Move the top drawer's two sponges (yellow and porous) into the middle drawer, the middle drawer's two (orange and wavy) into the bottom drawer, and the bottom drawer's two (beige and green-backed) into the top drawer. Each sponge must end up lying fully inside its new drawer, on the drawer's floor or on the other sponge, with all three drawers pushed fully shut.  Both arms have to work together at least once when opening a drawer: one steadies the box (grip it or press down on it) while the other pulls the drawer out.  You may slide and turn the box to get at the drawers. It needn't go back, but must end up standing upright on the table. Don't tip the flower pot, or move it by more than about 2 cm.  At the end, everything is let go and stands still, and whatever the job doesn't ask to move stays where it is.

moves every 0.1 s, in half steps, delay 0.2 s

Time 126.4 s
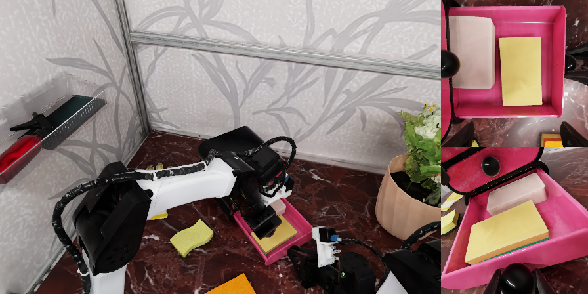C542 R550683349452533581586535537030 L528666362531594518550500413081

L529508508500500500507
L531510507
L526514503
L522514498
L520512498
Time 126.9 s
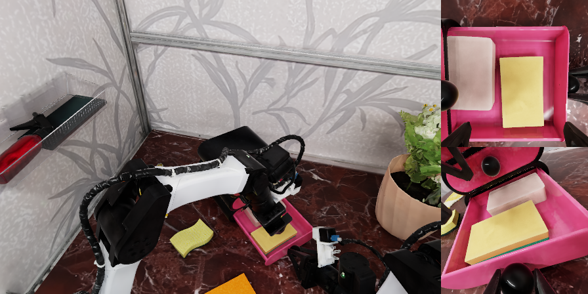C542 R550683349452533581586535537030 L534667365531593518550500414088

L518512499
L518512499
L516512497
L511510495
L507510494
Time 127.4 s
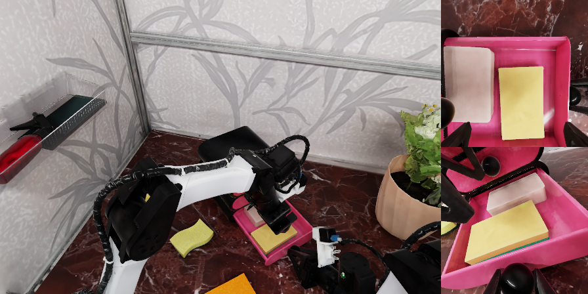C542 R550683349452533581586535537030 L537668367532593518550500414088

L504508491
L504508491
L502508491
L502508491
L502508491
L500506494
L499504496
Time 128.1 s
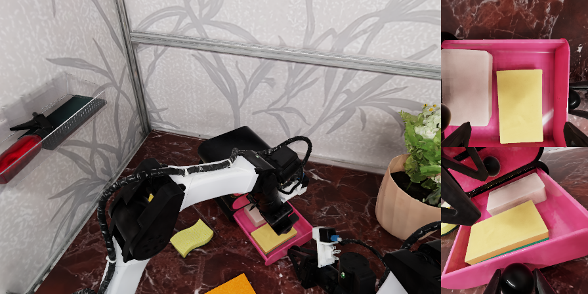C542 R550683349452533581586535537030 L538669366531593518550500413088

hold
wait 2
L499526498500508500494
L499548496500514500494
L499550496500514500500
L499558496500514500500
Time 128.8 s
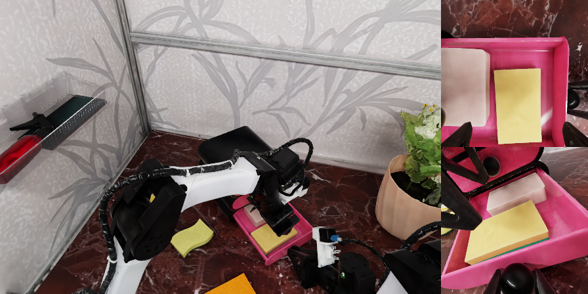C542 R550683349452533581586535537030 L538671366531593518549501413083

L504550499499512498500
L506544498501510496500
L506540498501508496500
L503536497501508496500
L504532499499506496500
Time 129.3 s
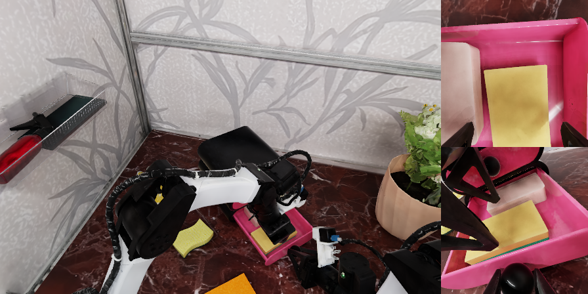C542 R550683349452533581586535537030 L537680365529594517545502411083

L502526499499506496500
L502526499499504496500
L501526496499506496500
L501528496497504497500
L499526496
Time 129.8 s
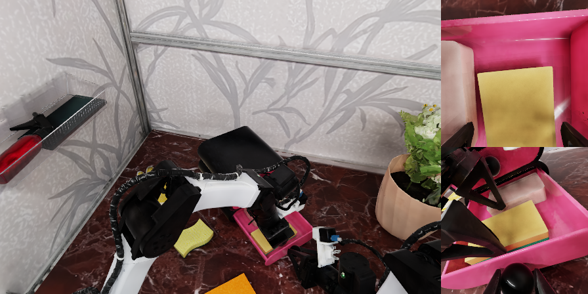C542 R550683349452533581586535537030 L538683365530594517545502411083

L499520496
L498516494
L498512494
L498512494
L496512495
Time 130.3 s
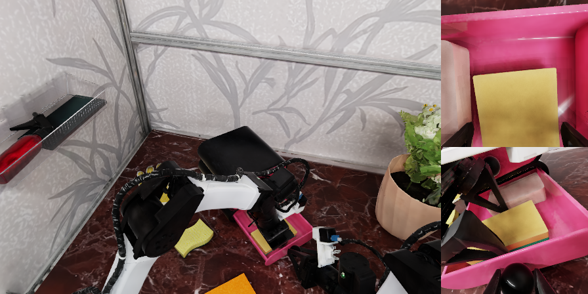C542 R550683349452533581586535537030 L538685366530594517545502411083

L498512494
L498510494
L501506496
hold
hold
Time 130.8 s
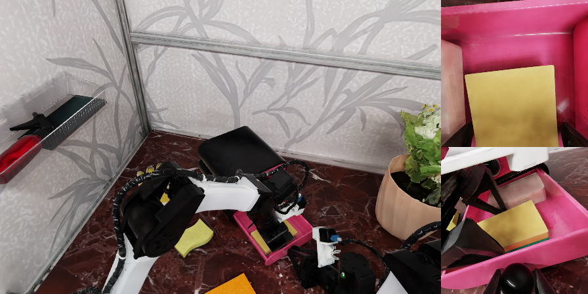C542 R550683349452533581586535537030 L538687364531594515543500410083

hold
L499500502500500500467
L498500501501500502467
L498500501501500502482
L498500501500500500491
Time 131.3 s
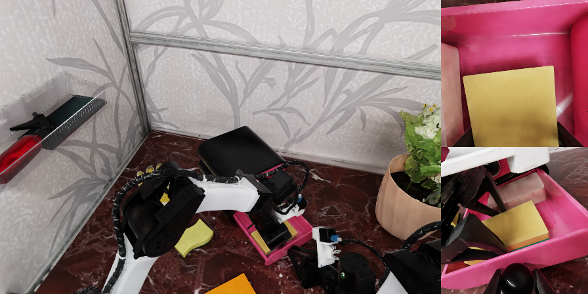C542 R550683349452533581586535537030 L538687364532594515542500409059

L498500501500500500491
L498500501500500500491
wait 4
L495466504500500500505
L491432505
L478394502
L468358499503498497500
L449374484505496494500
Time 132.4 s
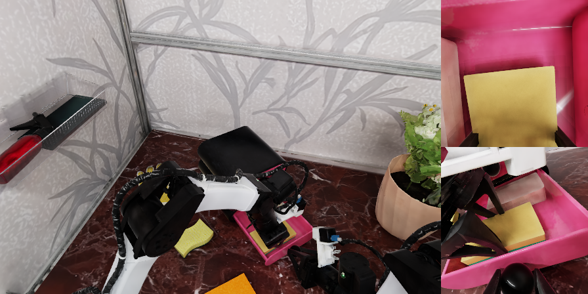C542 R550683349452533581586535537030 L536685364529595513542500409059

L434408467505496494500
L418456453501496498500
L437486462
L443490469500496500500
L448482473505496494500
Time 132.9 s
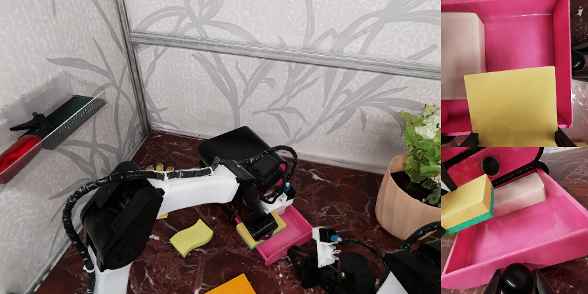C542 R550683349452533581586535537030 L524673358529595514544500410058

L431480464506494492500
L454472478508494491500
L460470483507494490500
L456478479508494491500
L434486467506494492500
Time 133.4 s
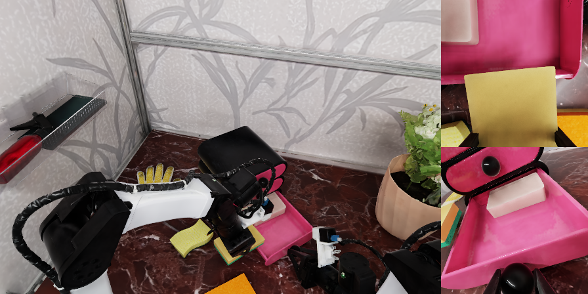C542 R550683349452533581586535537030 L512674351528595514546500411058

L453482476506494492500
L459488481506494492500
L459502481506496492500
L461508480505496494500
L478518490505498494500
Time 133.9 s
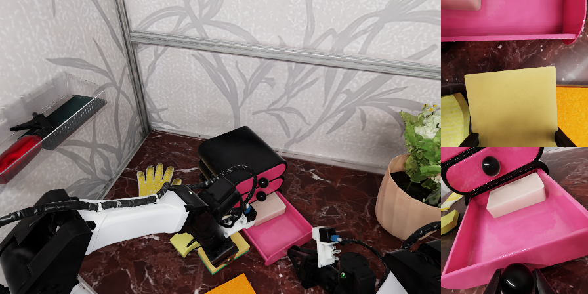C542 R550683349452533581586535537030 L500676345528595516549500413058

L504520505508500491500
L509528508508500491500
L509528510507500494500
L512522511507500494500
L512514513507500494500
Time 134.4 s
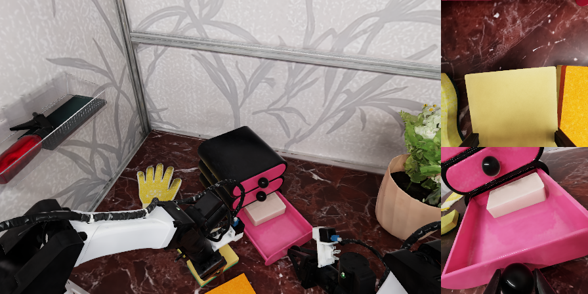C542 R550683349452533581586535537030 L495683342528595516550500413058

L512506513507500494500
L510506512505500494500
L509508510505500494500
L506510507
L506512507
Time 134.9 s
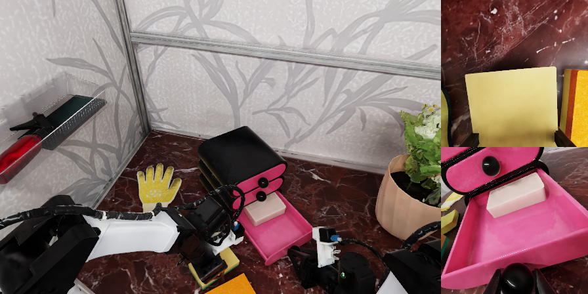C542 R550683349452533581586535537030 L496687343529594517550500413058

L506506507
L509500508
L508496506
L506494507
L506494505
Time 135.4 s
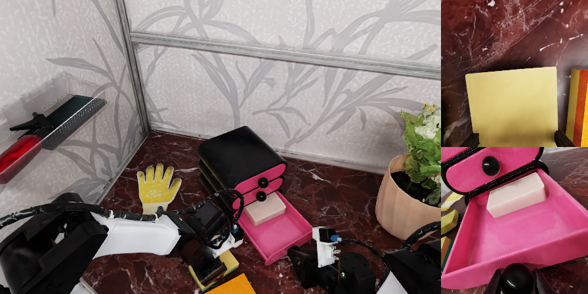C542 R550683349452533581586535537030 L496689343529594517550500413058

L504494505
L503494503
L503494503
L503494503
L503496503
L502496501
L502496501
L502496501
L502496501
L502496501
L502496501
L502496501
L502496501
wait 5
L500498500500500500524
L500498500500500500524
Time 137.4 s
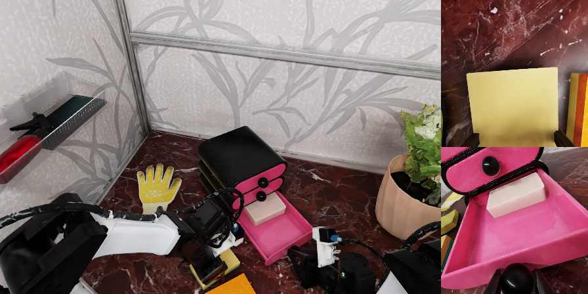C542 R550683349452533581586535537030 L497689343531593518550501413057

L500498500500500500515
L500500500
hold
hold
L502466499
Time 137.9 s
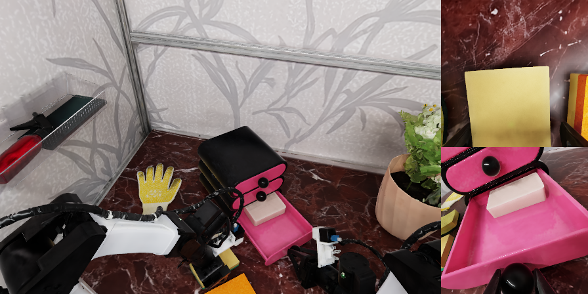C542 R550683349452533581586535537030 L497689343531593518550501413080

L502432501
L517394508
L526380509
L528418509501488504495
L523460506506476507495
L521502508510464507490
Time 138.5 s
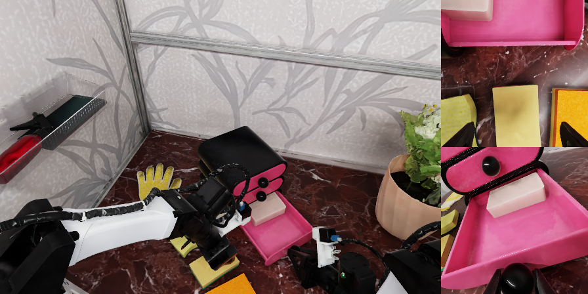C542 R550683349452533581586535537030 L504667349537590524550502414079

L524514526518456505490
L537510548527450500490
L547504561534448494490
L553496568537448491490
L556492569540446488490
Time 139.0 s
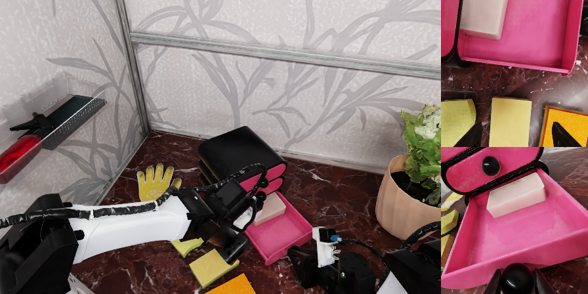C542 R550683349452533581586535537030 L510668350529588537565510425061

L554490570540446488490
L553492568542446488490
L549494567540446488490
L544496566542446488490
L546504570533458490490
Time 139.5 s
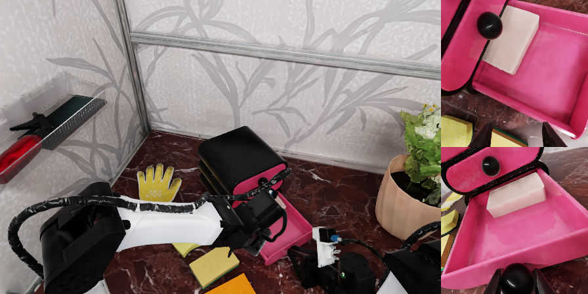C542 R550683349452533581586535537030 L522668359520578560583520447043

L549512573525468493490
L536510558518478497490
L537520556514486498490
L534528561511488501490
L530530558509490502490
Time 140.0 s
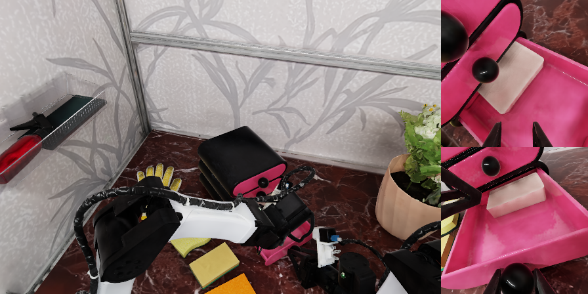C542 R550683349452533581586535537030 L533669368514569571590521462024

L519536563507492504490
L510536562507494504492
L506528550507496504494
L498530549506496505495
L493528542504498505495
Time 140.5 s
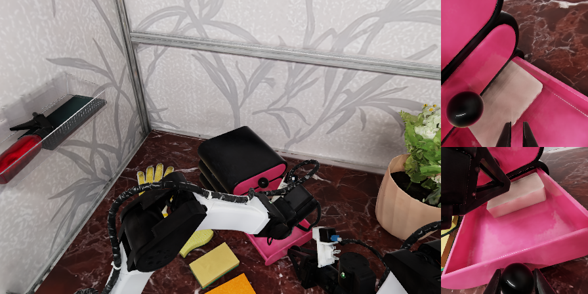C542 R550683349452533581586535537030 L538674379512568573592520465005

L492528544
L494526535
L496524522
L501522510503500503505
L504528505
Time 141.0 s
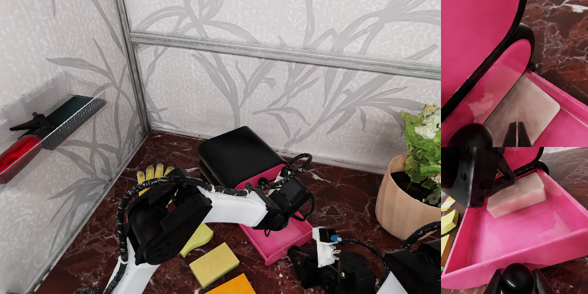C542 R550683349452533581586535537030 L536676385511567573592521466000

L502536506
L499542504
L497548503
L494550502
L492552500
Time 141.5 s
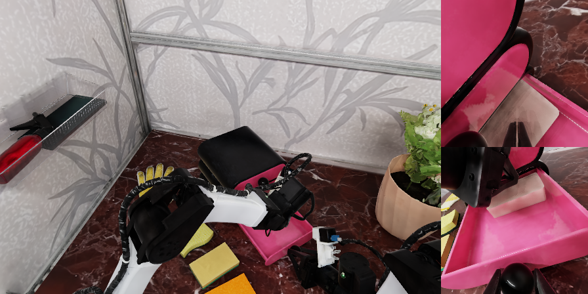C542 R550683349452533581586535537030 L538676385513566574592520466000

L489552499500498506500
L489548497498498507500
L489542497498498507500
L489538497498498507500
L487538498498498507500
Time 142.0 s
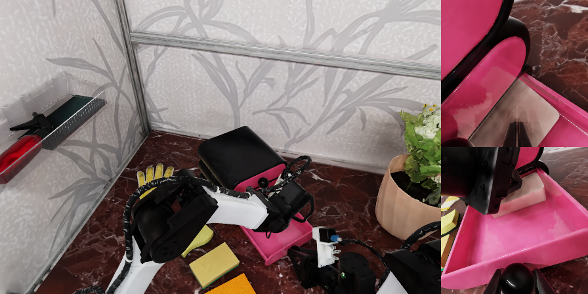C542 R550683349452533581586535537030 L538679386513566574592520466000

L487536500500498506500
L487534498500498506500
L489522499500498506500
L492510500
L492508500
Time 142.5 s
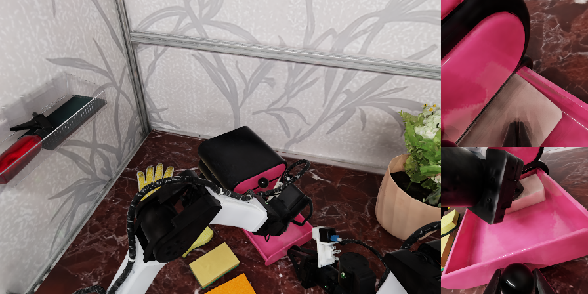C542 R550683349452533581586535537030 L538682385513566574592520466000

L492508500
L494508500
L493508498
L495506497
L495506497
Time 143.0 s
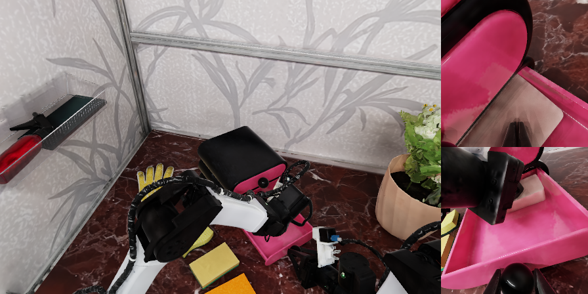C542 R550683349452533581586535537030 L537682386512566574592521467000

L495506497
L497506497
L497506497
L498506499
L499504498
L499504498
L499504498
L499504498
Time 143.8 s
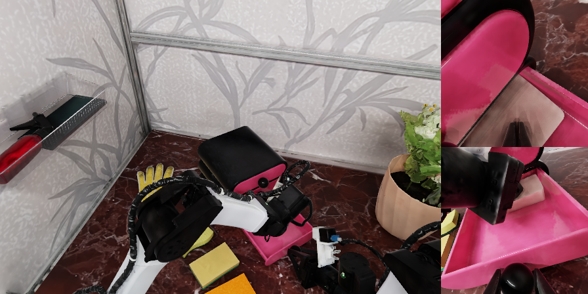C542 R550683349452533581586535537030 L537682386511566575592522467000

L499504498
L499504498
L499504498
L506504486498502499500
L515506473496504499500
L522506460493504498500
L525506451491506498500
L533506440489508497500
L539506434486510496500
L536506444486510494500
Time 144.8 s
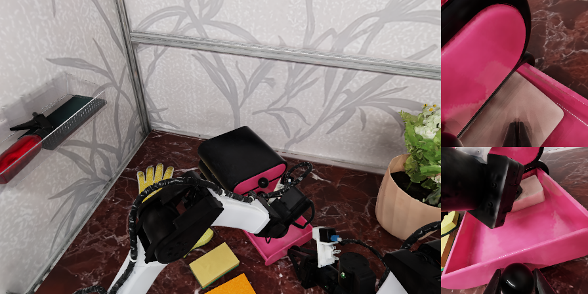C542 R550683349452533581586535537030 L538682383509566575592524467000

L529506456488508493500
L523482470490506493500
L522458477490506493500
L522442477490508493514
L521424479491510490506
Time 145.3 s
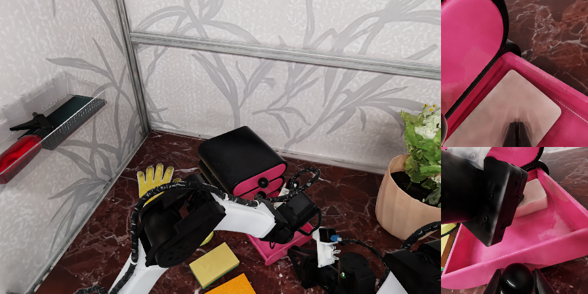C542 R550683349452533581586535537030 L540682379509569572590524465000

L520424477486520489513
L522424477482528489509
L525420478480536487523
L527420478480540487516
L524418483479540485524
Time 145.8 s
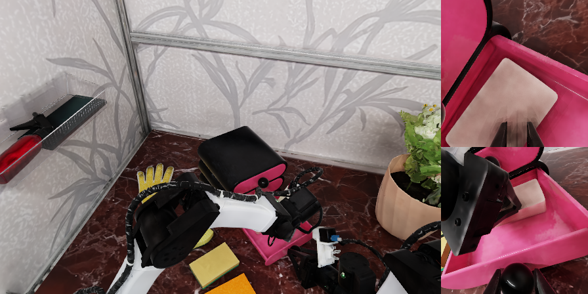C542 R550683349452533581586535537030 L539682373511580559584525452024

L527412484480542483516
L529408485480544483524
L531408485482542482516
L533412490490532480508
L530414489492530481516
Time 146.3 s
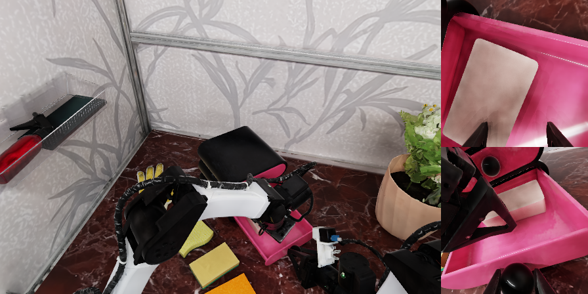C542 R550683349452533581586535537030 L537681369517591537570515430062

L528418490492530481515
L527414494494528481508
L527416498494528481511
L524422497492528481511
L527428500496520480506
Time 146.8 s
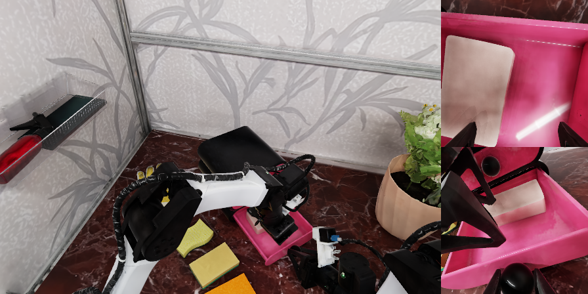C542 R550683349452533581586535537030 L536678365520595522557507418082

L528436502501514481500
L526446505505508482500
L529448508507504481500
L531446514511502480500
L532446516511502480500
